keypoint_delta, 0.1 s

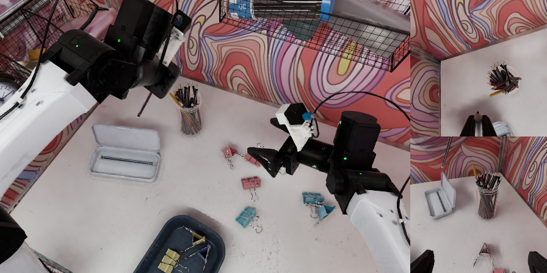R 136 507 313, -76 32 57, 61 2 79, 93. L -93 404 419, 13 69 71, 80 35 -49, 6. Camera 722, 0 85 53, 100 0 0

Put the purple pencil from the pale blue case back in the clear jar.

R500500500497499496503500504 L520479507517448538521458527
